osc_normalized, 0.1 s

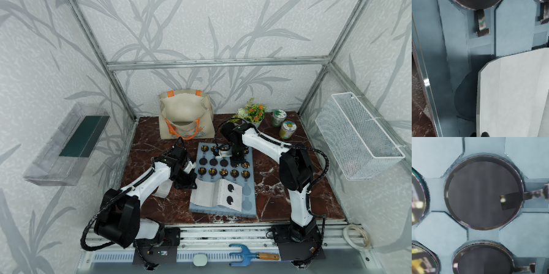R 327 -74 82, -1 -1 -100, 99 -12 -1, 6. L 195 137 87, -10 -48 -87, -15 -86 49, 1. Camera -106 65 881, 60 1 -80, -2 -100 -3

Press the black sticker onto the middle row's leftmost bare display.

[0.001, 0.001, -0.036, 0.000, 0.000, 0.000, 0.88, 0.000, 0.000, 0.000, 0.000, 0.000, 0.000, 1.00]
